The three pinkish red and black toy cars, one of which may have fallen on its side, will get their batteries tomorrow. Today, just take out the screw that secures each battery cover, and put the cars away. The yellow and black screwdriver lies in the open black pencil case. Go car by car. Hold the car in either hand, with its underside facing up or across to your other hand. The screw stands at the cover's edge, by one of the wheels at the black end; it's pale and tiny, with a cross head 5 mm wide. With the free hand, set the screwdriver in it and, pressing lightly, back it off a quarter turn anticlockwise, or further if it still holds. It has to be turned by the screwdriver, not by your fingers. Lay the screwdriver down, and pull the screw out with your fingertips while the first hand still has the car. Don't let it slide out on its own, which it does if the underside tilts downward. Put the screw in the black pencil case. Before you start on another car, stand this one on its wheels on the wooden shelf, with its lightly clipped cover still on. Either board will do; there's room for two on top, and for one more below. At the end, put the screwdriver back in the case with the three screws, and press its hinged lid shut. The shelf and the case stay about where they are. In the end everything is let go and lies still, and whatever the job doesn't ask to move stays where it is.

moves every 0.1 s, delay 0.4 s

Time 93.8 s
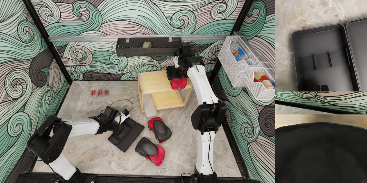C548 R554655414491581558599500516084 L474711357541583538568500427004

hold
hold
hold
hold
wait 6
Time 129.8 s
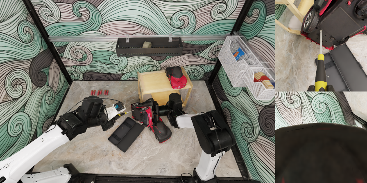C548 R499665353401503489509583445084 L474657344555567550548524416015

L506502498474495483490
L506501498475495483490
L506501498475495483490
L506500498475495483490
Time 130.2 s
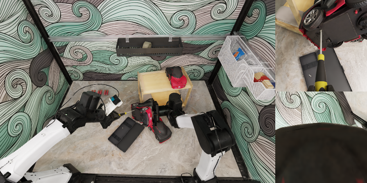C548 R499665352401503488509583445084 L474657344560569540556499417015

L506500498475495483490
L506500498475495483490
L506500498475496483490
L506499498475496483490
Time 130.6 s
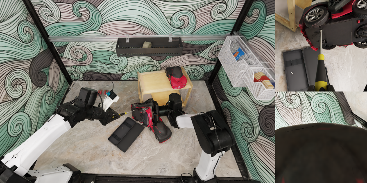C548 R499666352401503488509583445084 L474657344568567529560471426015

L506499498475496483490
L506499498475496483490
L506499498475496482490
L506500498475496482490
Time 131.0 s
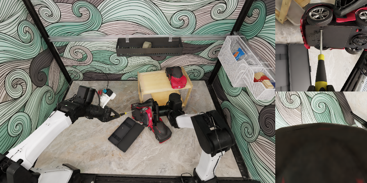C548 R499666352401503488509583445084 L474657344577561518559443443015

L506501498475496481490
L506501498476496481490
L506501498476496481490
L506501499476497481490
